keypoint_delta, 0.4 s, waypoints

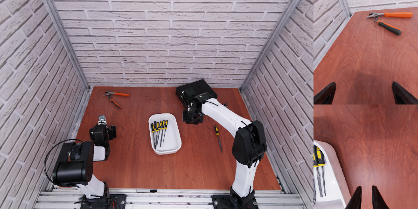R 192 770 495, 1 98 21, 100 1 -8, 14. L -306 831 490, -30 47 83, 95 19 24, 85. Camera 886, 1 78 63, 100 -1 0

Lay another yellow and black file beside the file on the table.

R363513501520499506511497502 L500500500
